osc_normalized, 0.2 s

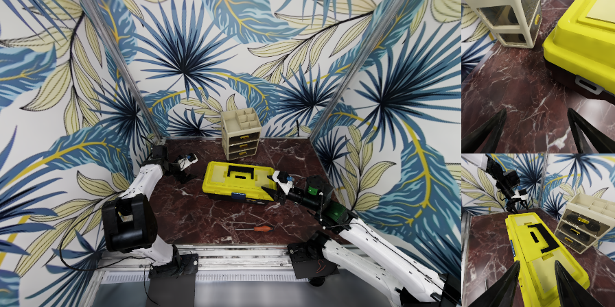R 234 -106 250, 63 72 -30, 78 -62 14, 53. L 399 239 135, 38 -60 -71, -91 -39 -15, 90. Camera -28 79 797, 62 -7 -78, -9 -100 2

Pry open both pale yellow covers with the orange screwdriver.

[-0.143, 0.064, -0.057, -0.048, 0.038, 0.141, -0.11, -0.027, -0.035, -0.015, 0.006, 0.042, -0.160, -0.89]
